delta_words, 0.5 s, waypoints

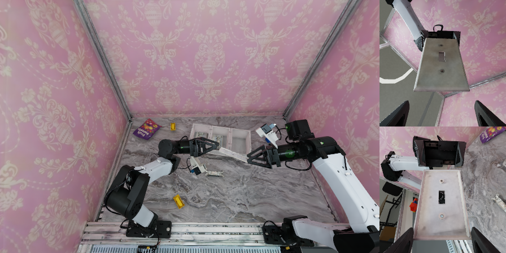R 212 554 317, -93 36 4, 29 69 66, 70. L 82 550 374, 97 -23 -13, 26 73 64, 80. Camera 897, -2 76 65, 100 3 0

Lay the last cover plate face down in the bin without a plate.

R right 12 down 33 away 43 tipnear 1 cw 11 tipright 9 close 22 L left 8 down 12 away 30 tipnear 19 ccw 3 tipleft 1 close 1
